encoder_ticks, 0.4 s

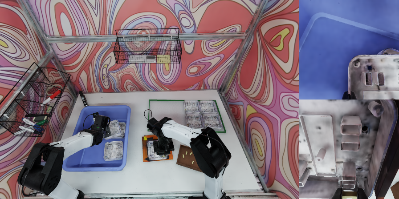R joints 39 109 74 -64 -6 33, 229 -101 45, -16 -2 -99, 8 -100 1, 16. L joints -16 93 48 -11 -21 -29, 376 256 60, 59 20 -78, 33 -94 1, 2. Camera -100 -44 873, 66 1 -75, -1 -100 -3
2490,3283,2890,1323,1985,2427,16,1861,3104,2589,1926,1810,1723,2

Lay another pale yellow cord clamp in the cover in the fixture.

2490,3283,2890,1323,1985,2427,11,1825,3160,2744,1613,1638,1213,0
